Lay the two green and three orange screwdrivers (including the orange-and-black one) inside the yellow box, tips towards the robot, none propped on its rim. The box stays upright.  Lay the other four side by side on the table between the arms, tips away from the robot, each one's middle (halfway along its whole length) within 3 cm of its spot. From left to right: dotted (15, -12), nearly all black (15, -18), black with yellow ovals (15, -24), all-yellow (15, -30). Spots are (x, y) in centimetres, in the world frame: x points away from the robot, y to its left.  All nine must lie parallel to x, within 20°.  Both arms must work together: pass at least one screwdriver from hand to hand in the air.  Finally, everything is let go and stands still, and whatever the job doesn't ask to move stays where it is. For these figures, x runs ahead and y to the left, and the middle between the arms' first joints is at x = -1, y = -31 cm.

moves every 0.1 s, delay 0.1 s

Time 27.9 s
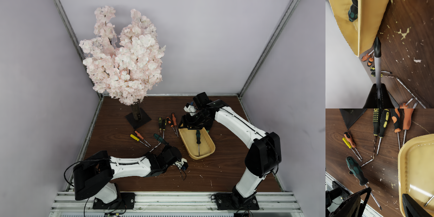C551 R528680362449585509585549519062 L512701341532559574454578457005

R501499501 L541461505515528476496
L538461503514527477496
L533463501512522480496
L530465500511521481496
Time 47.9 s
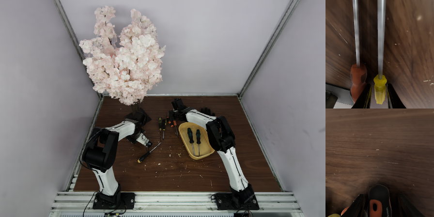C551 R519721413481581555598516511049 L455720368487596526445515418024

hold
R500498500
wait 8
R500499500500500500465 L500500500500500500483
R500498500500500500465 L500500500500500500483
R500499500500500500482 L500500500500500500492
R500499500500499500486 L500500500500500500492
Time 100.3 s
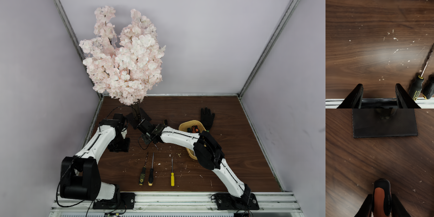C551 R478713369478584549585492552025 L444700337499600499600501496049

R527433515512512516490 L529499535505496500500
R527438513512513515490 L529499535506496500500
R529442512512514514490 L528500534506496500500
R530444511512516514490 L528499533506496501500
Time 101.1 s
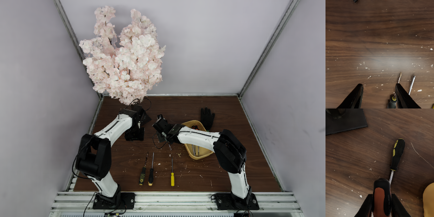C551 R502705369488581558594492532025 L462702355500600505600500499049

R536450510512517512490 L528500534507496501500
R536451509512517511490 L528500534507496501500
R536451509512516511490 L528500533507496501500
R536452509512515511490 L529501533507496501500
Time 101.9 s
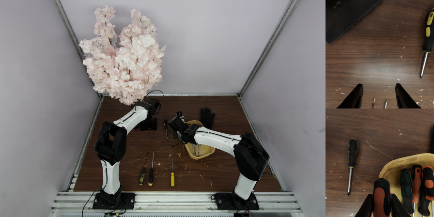C551 R527699370502578563599492507025 L480704374500599514600500503049

R538461506511510509490 L528502529505497502500
R535467505511508509490 L526502526504497502500
R532471505511507509490 L524503525503497503500
R524479505512505508490 L521504521503497503500
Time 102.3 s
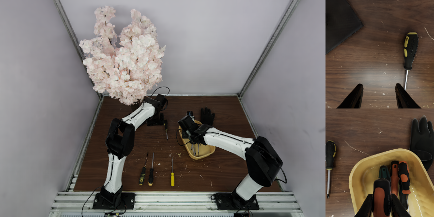C551 R541698369508577563600492498025 L489704384500598520600499505049

R515485505512503508490 L519505518502497503500
R504488506512501509490 L516505515501498503500
R498488508512501509490 L515505514501498503500
R493485510512501510490 L514506512501498503500
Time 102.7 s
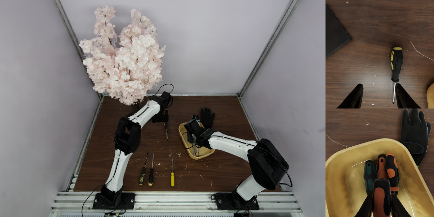C551 R548704367511577563599490495025 L496705391500597522600499506049

R492486510512501510490 L513507510501498503500
R492483510511501509490 L509506506501499503500
R492486509510501508490 L507507505501499503500
R492486509509501508490 L506507505500499503500
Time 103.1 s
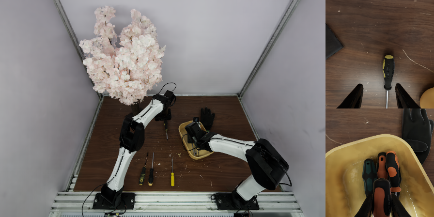C551 R549707366509576565600493495025 L499706394499597523600499507049

R493486509509501507490 L507506506501499503500
R494487508509501507490 L507508504501499503500
R493486508509501507490 L505509501500499503500
R493486508509501507490 L505508502
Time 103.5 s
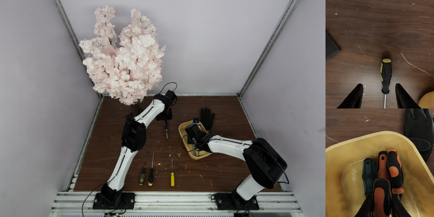C551 R549709366509575565600493494025 L501707396499597524600500508049

R493486508508501507490 L504510503
R493487508509501507490 L503511502
R493485508509501507490 L503510501
R493483508508501507490 L503509501
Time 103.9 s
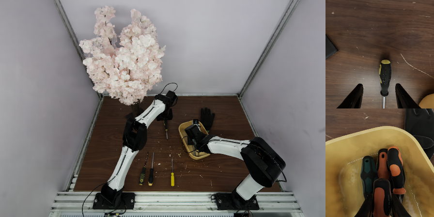C551 R549712366509575565600493494025 L501708396498597523600500508049

R493479509508501507490 L503509501
R492478510509501507490 L503509501
R492478510509501507490 L503509501
R493478509508501507490 L503509501
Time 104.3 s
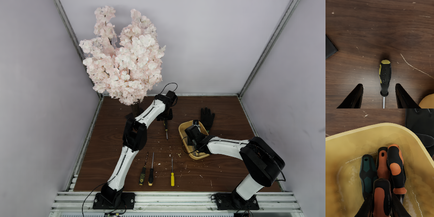C551 R549712366509575565600494494025 L501708396498597524600500508049

R494480507507501506490 L502508501
R496482505506501505490 L501505501
R497485504505501504490
R498492502503501502490
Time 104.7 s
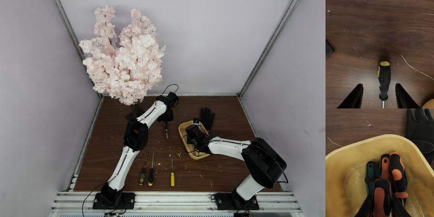C551 R547709368506572569600498494025 L502711396496597524600502508049

hold
hold
R501502499
R501502499
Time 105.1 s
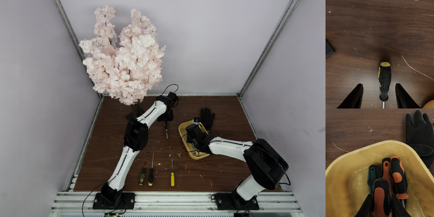C551 R547707369505570571600500493025 L502711397496597524600502508049

R501502499
R501502499
R501502499
R501502499
hold
R501507499 L504503497
R501512499 L508508494
R500515500 L508513494
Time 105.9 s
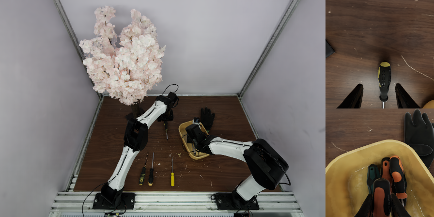C551 R547708368505571571600500493025 L502711397496597524600502509049

R499515502 L506516495500501500500
R498512502 L503514499
R498509502 L501511502
R498506503 L501505502
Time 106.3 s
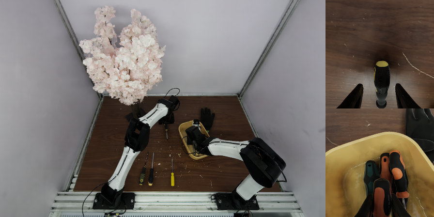C551 R548711368506571570600499493025 L504717394496597523600503508049

R498505503 L501504503
R498505502 L500506501
R499505501 L500505501
R499505501499500500514 L499506500
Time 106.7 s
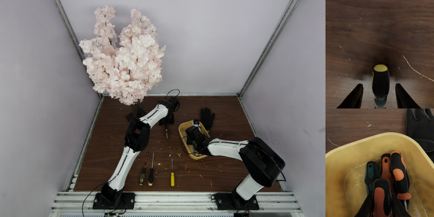C551 R547711368505570571600500493025 L504719395496597524600502508049

R499505501499500500511 L499507500
R499503501500500500508 L499506499
L499503500
hold
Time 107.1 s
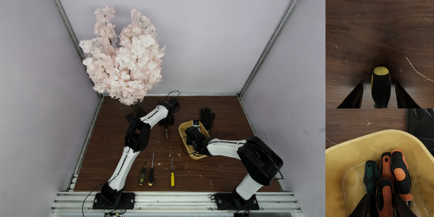C551 R547713368506571570600499493035 L504721395496597524600502508049

hold
hold
hold
hold
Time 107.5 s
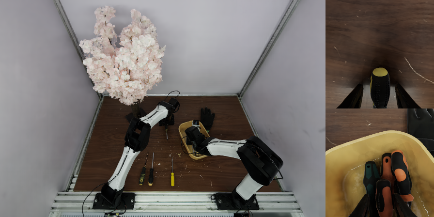C551 R547713369505570571600500493035 L504722395497597524600501508049

hold
L499497500
L499497500
L499497500
L499497500
L499497500
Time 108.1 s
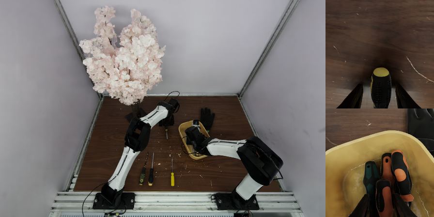C551 R547713369505571571600500493035 L504722395496597524600502508049

L499497500
L499497500
L499497500
L500497500
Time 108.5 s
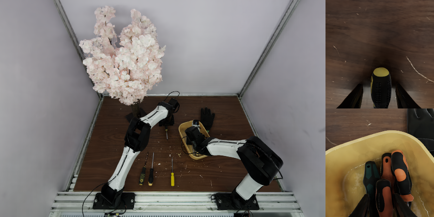C551 R547713369505571571600500493035 L504722395497597524600502508049

L499497500
L500498500
L500498500
L500498500
L500498500
L500498500
L500498500
L500498500
L500498500
L501498500
L501498500
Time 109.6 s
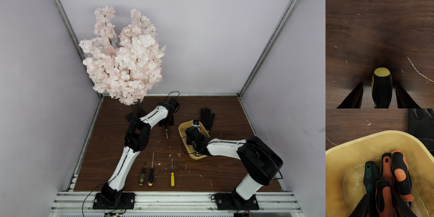C551 R547713369505571571600500493035 L504722395496597524600502508049

L501498501
L501498501
R500490499 L501498501500500499462
R500480500 L502498501500500499462
R501470499 L502498501501500499480
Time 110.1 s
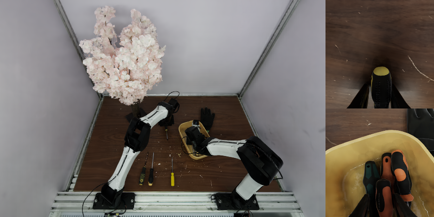C551 R547713368506571570600499493035 L504722394496597523600503508028

R500458501500500501500 L502498502501500499490
R501457501498500502500 L502483502501500499490
R504463499495500501500 L502468502501500499490
R507476496493499501500 L502464502
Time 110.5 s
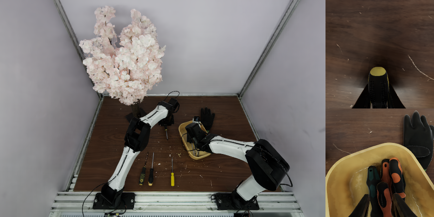C551 R547704369505571570600499493035 L504720395496597524600502508023

R511482492487499501500 L500467493499506499490
R515482491483499501500 L497474483496512499490
R515479490479499502500 L497485483496534506490
R514480488476499503500 L498494488497554513490
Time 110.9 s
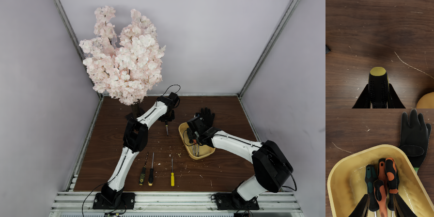C551 R549699369506578562600499493035 L505708395500597526600500501023

R515487483472498502500 L499504493498569518490
R516495480470498501500 L499511494498576521490
R515503477471497500500 L499507484498565515490
R514505476473496500500 L499503474497553508490
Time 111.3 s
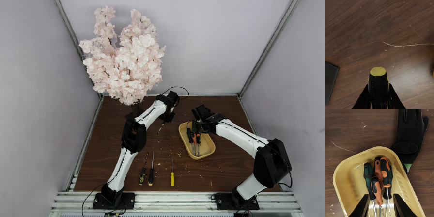C551 R552692369504589545600501490035 L504705393501597525582513445023

R513502477479496500500 L499500467496542502490
R511498481484497501500 L504493469498536496490
R508497485490497501500 L507494471499533493490
R505497489493497501500 L507499470498532493490
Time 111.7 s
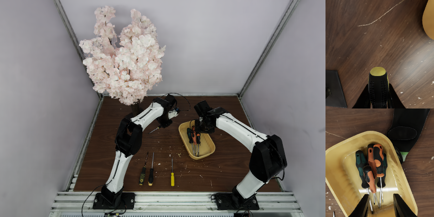C551 R556693365503596529600499491035 L501705382505598518552513416023

R502497492495498501500 L507504469496531494490
R502496495496498501500 L507506468496531495490
R502496496497498501500 L507506466495531495490
R502495497498498501500 L507505463495531495490
